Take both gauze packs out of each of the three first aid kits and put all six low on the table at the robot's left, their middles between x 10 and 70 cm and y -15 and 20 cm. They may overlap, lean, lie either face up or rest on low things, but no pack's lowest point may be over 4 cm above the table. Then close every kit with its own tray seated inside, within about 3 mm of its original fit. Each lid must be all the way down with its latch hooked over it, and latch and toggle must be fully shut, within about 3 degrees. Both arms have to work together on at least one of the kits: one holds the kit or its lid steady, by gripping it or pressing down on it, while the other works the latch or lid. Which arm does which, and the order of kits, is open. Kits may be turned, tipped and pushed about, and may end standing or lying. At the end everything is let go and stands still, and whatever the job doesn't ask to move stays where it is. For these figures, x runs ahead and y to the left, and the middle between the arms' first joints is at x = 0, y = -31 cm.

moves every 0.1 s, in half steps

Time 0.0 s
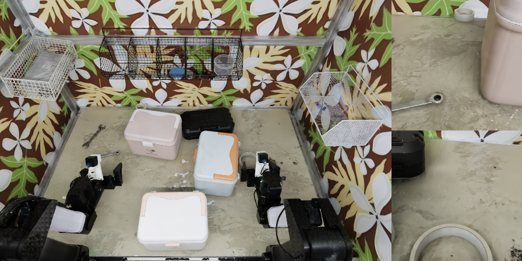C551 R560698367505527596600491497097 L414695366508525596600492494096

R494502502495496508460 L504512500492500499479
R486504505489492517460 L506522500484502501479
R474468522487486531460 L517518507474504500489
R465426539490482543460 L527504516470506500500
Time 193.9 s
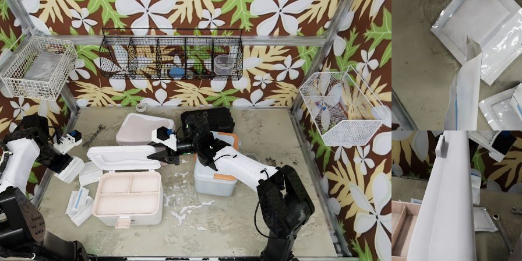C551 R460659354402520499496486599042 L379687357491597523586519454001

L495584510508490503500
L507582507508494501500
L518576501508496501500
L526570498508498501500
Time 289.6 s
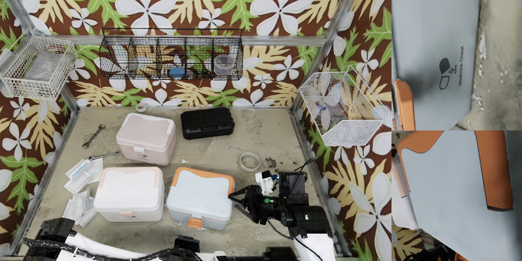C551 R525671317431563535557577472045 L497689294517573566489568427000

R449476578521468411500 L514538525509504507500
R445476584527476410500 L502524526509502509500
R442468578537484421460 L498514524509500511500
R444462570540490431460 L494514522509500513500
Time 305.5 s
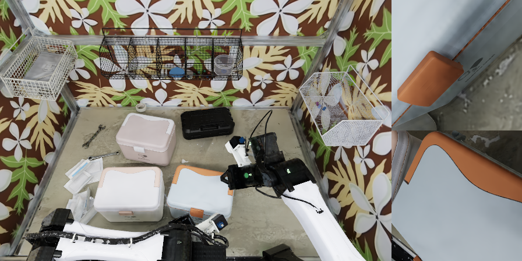C551 R520664331439572532579551535000 L496682302508580559556546431070

R531516490539462539500 L512512497467412431500
R510530495528474526500 L518508501473414432500
R500542498516482519500 L519508508479414432500
R490536495509488513500 L515512511486424445500
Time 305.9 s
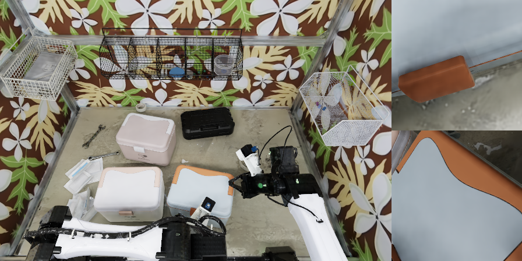C551 R525671330430563534571554546000 L498683303512584554588515456070

R489526493503492510500 L509516515492434455500
R490508495503494508500 L505516512494454471500
R490500497501494508500 L501516510497472484500
R490498497499494508500 L503514514498484494500
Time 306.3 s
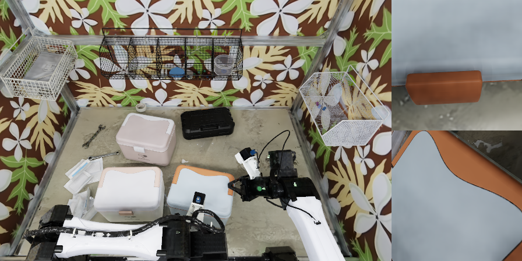C551 R525673330429562534570553547000 L499684304514583554597500475070

R490500495499494508500 L502514520500492500500
R490500495499494510500 L505512533
R490500495497494510500 L509512541
R492500495497496508500 L509512541
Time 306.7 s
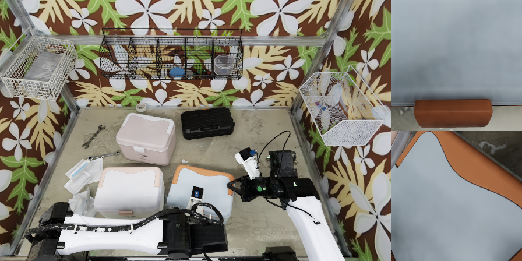C551 R525673329427560533568555549000 L499684309514583554598498479070

R494502498498496504500 L511512539
R496502498 L512512529
L512514521
L513514513
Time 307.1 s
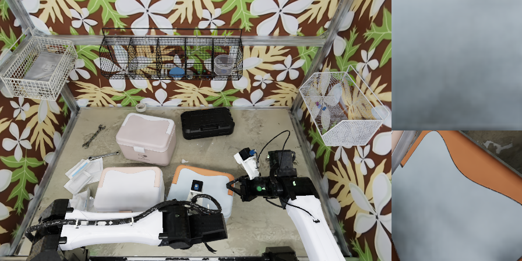C551 R524673329426559532566556549000 L499683313513583554598499479070

L511514507500500504500
L510514505
L510514505
L510514505
L510514505
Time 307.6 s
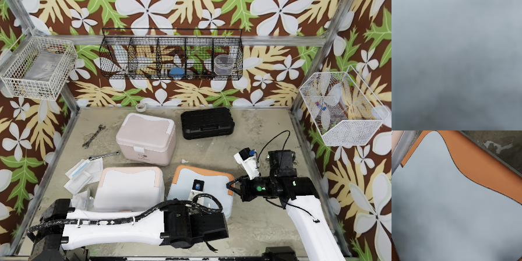C551 R524673329426559532566556549000 L500684313513583554598499478070

L506512504500500504464
L502508504500500502464
L500502504500500500481
L500500504500500500493
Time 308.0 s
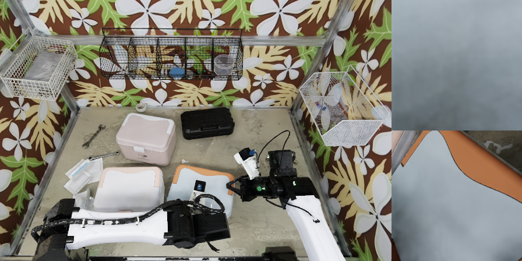C551 R524673329426559532566556549000 L500685313512583554598500478042

L500500504500500500493
L500500504500500500493
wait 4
R502502502
R502504502502502500500
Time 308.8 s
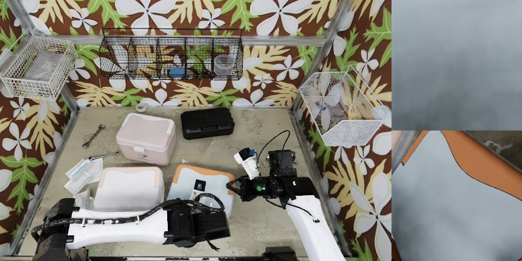C551 R524673329426559532566556549000 L500685314512584554598500478042

R502510504
R500514504
R502520506506500500500
R501526508508500501500
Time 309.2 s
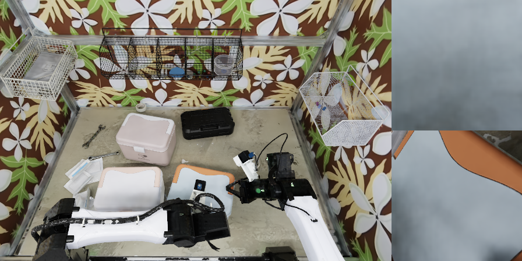C551 R524677328426560530566557548000 L500685314512584554598500478042

R504532504508500501500 L500500500
R506532502508500501500
R508528501506500498500 L498502494
R512534497 L499504490500498498490
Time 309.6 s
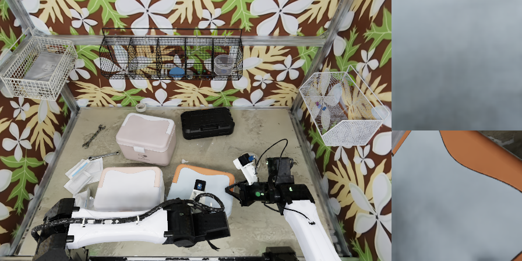C551 R524679329423556532563557552000 L500685314512584554598500478042

R512534495495504494500 L497508486
R513536493493506493500 L496512480498500500490
R513536493491506491500 L495516482496498500490
R513536493489506491500 L493520481494498502490
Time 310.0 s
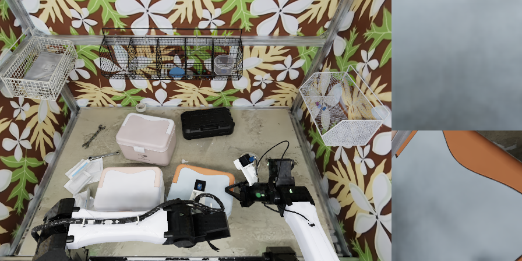C551 R523679329422554533562557554000 L500685314512583554598500478042

R513536493487506491500 L493524481492500501490
R513534493489506489500 L493528481490500501490
R513532491489506491500 L493530483488500503490
R513532491489506491500 L495534482486500503490
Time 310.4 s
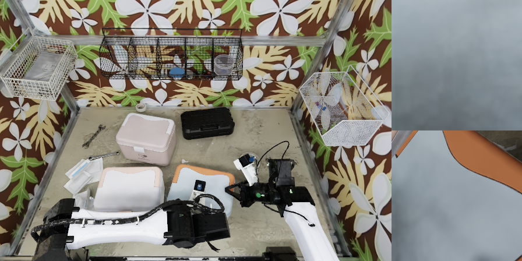C551 R523679329422553533562557554000 L500685314512583554598500478042

R513532491489506491500 L495536482484500503490
R513532491489506489500 L495536484484500505490
R513532491489506489500 L495536486486500505490
R513532491487506489500 L495536486486500505490
R513534493487506489500 L495536486486500505490
R513532491487506489500 L495536486486500505490
R513532491487506489500 L495536486486500505490
R513532491487506489500 L495536486486500505490
R513532491487506489500 L495536486486500505490
R513532491487506489500 L495536486486500505490
R513532491487506489500 L495536486486500505490
R513532491487506489500 L495536486486500505490
R513532491487506489500 L495536486486500505490
R513532491487506489500 L495536486486500505490
R513532491487506489500 L495536486486500505490
R513532491487506489500 L495536486486500505490
R513532491487506489500 L495536486486500505490
R513532491487506489500 L493534485486500505490
R513532491487506489500 L493532485488500505490
R513532491487506489500 L491528483490500505490
R513532491487506489500 L491524481492502505490
R513532491487506489500 L492520479492502505490
R513532491487506489500 L490518477494504505490
R513532491487506489500 L490518475494504505490
R513532491487506489500 L492518475494504505490
R513532491487506489500 L490518479494502505490
R513532491487506489500 L490520477494502505490
R513532491487506489500 L490522477494502505490
R513532491487506489500 L490524477494502505490
R513532491487506489500 L490524477492502505490
R513532491487506489500 L490526479492502505490
R513532491487506489500 L490526479492502505490
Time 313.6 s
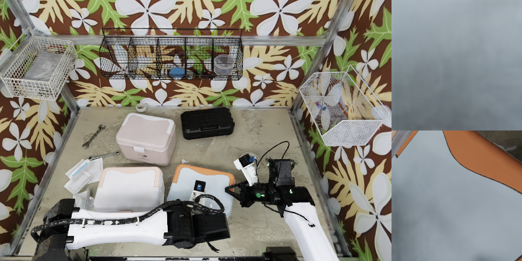C551 R523679329422553533562556555000 L500685314512583554598500478042

R513532491487506489500 L490526481492502505490
R513532491487506489500 L490526481492502505490
R513532491487506489500 L490524481492502505490
R513532491487506489500 L492522479492502505490
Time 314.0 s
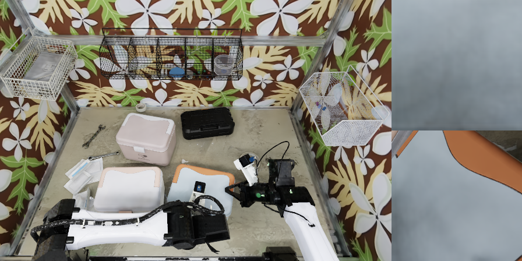C551 R523679329422553533562556555000 L500686313512584554598500478042

R513532491487506489500 L491522481494502505490
R513532491487506489500 L493518485494502505490
R513532491487506489500 L495512490
R513532491487506489500 L495506492
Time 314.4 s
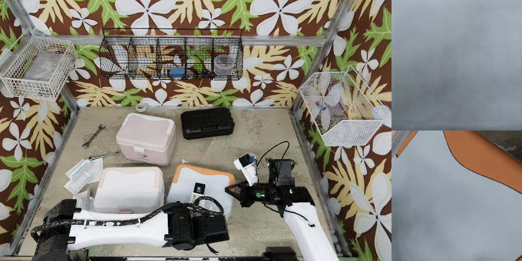C551 R523679329422553533562556555000 L500688312512584553598500478042

R513532493489506489500 L495506492
R513530493489506491500 L495506492
R513530493489506491500 L495504494
R513530493489506489500 L495504494
R513530493489506489500 L495504494
R513530493489506489500 L495502494
R513530493489506491500 L495502494
R513530493489506491500 L495502494
R513530493489506489500 L494502496
R513530493489506489500 L494502496
R513530493489506489500 L494502496
R513530493489506489500 L494502496
R513530493489506489500 L496502496
R513530493489506489500 L496502496
R513530493489506489500 L496502496
R513530493489506489500 L498502498500500500490
R512530495489506489500 L500502500
R512530495489506489500 L502504502500498498490
R512530495489506489500 L502506504
R512530495489506489500 L503506506502498498490
R512530495489506489500 L502508506
R512530495489506489500 L501510508
R512530495489506489500 L501510508
R512530495489506489500 L501510508
R512530495489506489500 L501508508
R512530495489506489500 L501508508
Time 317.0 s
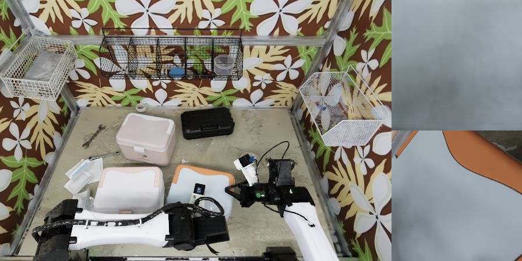C551 R523679329422553533562557555000 L500689312511584552598500479042

R512530495489506489500 L502506506
R512530495489506489500 L502504506
R512530495489506489500 L502504506
R512530495489506489500 L502502506
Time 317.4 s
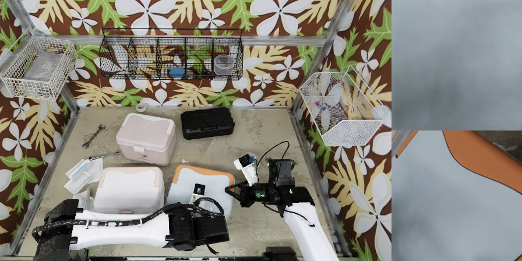C551 R523679329422553533562557555000 L500689312512584553598500479042

R512530495489506489500 L502502504
R512530495489506489500 L502502504
R512530495489506489500 L502500504
R512530495489506489500
R512530495489506489500
R512530495489506489500
R512530495489506489500
R512530495489506489500 L502500500502500498523
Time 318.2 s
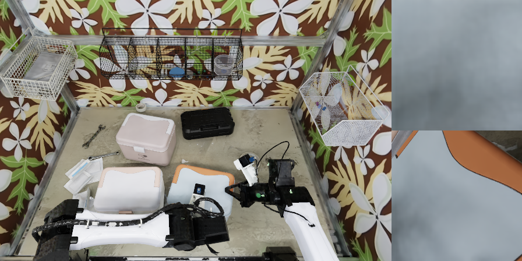C551 R523679329422553533562557555000 L500690312511585552598500479045

R512530495489506489500 L502500500502500498523
R512530495489506489500 L504496504504500498516
R512530495489506489500 L517478515509498491500
R512530495489506489500 L521472516511498487500
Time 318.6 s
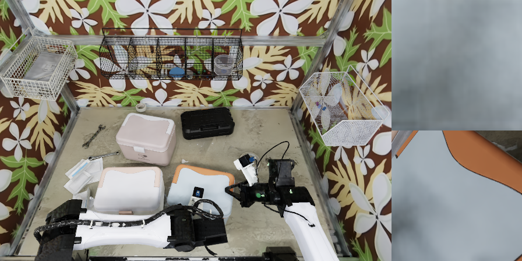C551 R523679329422553533562557555000 L497694310508587549598504478064

R512530495489506489500 L521472514511498489500
R512530495489506489500 L519472514511498489500
R512530495489506489500 L513476513509498491500
R512530495489506489500 L502484502504498494500
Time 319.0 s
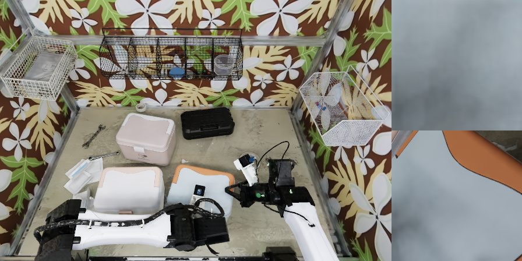C551 R523679329422553533562557555000 L499691312511585552598501479064

R513530493489506489500 L493488489502496498500
R511522493487508489500 L484484471
R509516493485508489500 L480480452500500502500
R508502495483508489500 L476476444501510508460
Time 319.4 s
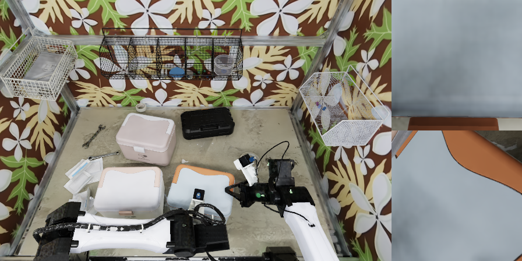C551 R523679329423554533563557554000 L499691308510584553598501479055

R508488497481510488500 L474474446503518512460
R506474500477516486500 L473476466508536525460
R502462504475520484500 L471478484513552537476
R485456511472528478500 L474480504520568550488
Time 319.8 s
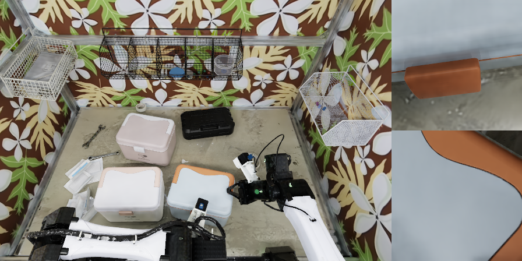C551 R525680328432567529573556540000 L498688302511583554593511464000

R472446522470536473500 L473482514523578558500
R455434532478544470500 L479482516527582562500
R451430540482552470500 L481482514529584563500
R445430540492556473500 L487486509531584563500
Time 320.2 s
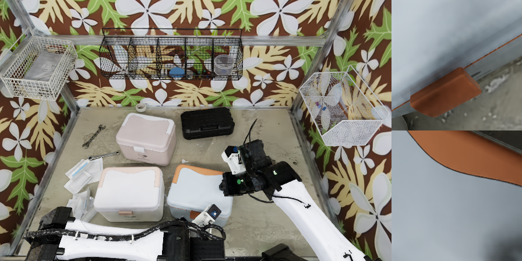C551 R517675329453584525588542522000 L497685305511579560568538437000

R441430539500558478500 L492490503531584563500
R441434533507550487500 L500498496529582563500
R444436528512542495500 L504506494527580564500
R456444523512528505500 L505514490525576562500
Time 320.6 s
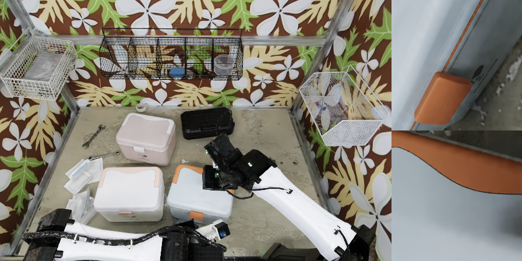C551 R509670331472591532596528506000 L498684304513574566526562426000

R463448515511514513500 L503522486525570562500
R471454514509508517500 L499528484520556552500
R473456512509504519500 L499528484515544543500
R469454512509502519500 L495528490508526529500
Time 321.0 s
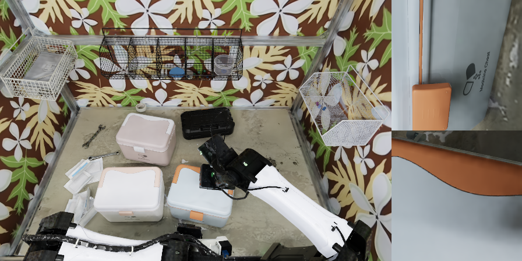C551 R509670332476591534597525501000 L499686302516571569494570429000

R469454510509500519500 L493526493504514520500
R467454509508500521500 L492522495501508514500
R469456510508498521500 L492522495501506512500
R471462508509498519500 L492520495499506510500
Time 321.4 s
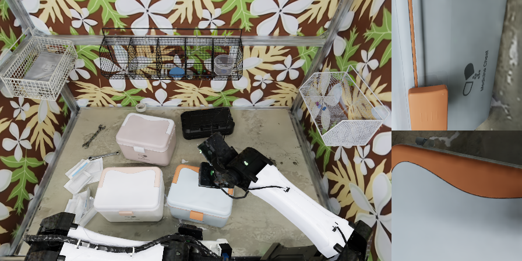C551 R507667333474590535596528501000 L499686302516570569489571430000

R477472506507498515500 L492520495499504510500
R484482503505498510500 L494518496499504508500
R492488501503498508500 L496514496500502506500
R496490500 L496508496
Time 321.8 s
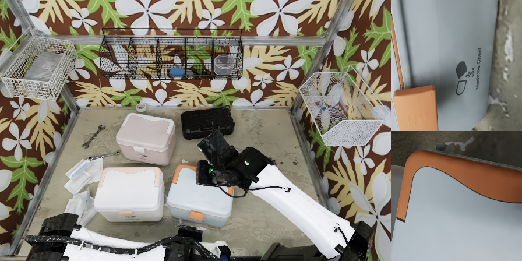C551 R505665333469588537594533502000 L498688301514571569485571431000

R500494500
hold
hold
R502504500
R502504500
R502504500
R504504500
R502504500
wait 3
R498510504502500500500 L504500504
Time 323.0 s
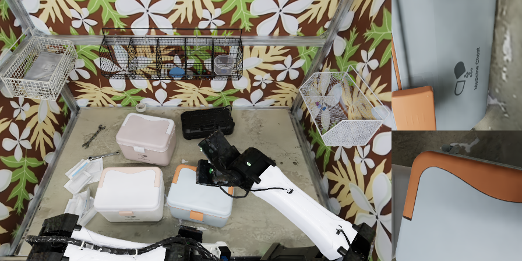C551 R504664333467587537594534503000 L498689301514571569485571431000

R491518509504500502500 L505500508498502498500
R491544511 L508498521
R491564511506500502500 L510498531
R498574506504500502500 L509494539
